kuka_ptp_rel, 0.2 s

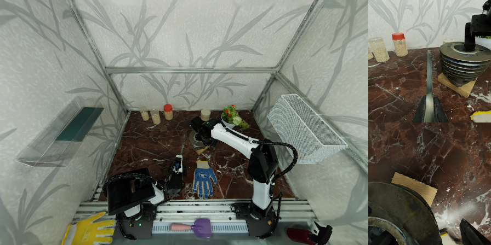R joints 40 116 99 -67 23 67, 360 -92 123, 33 -24 -91, -49 -87 5, 74. L joints -66 98 13 77 -59 -6, 245 80 123, 98 -17 -9, -17 -99 0, 8. Camera -50 61 798, 64 0 -77, -1 -100 0

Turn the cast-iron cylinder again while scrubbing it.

R: PTP_REL {A1 -3.81, A2 -2.30, A3 -3.66, A4 7.33, A5 -6.87, A6 -22.58}
R: GRIP(74.5)
L: GRIP(0.0)
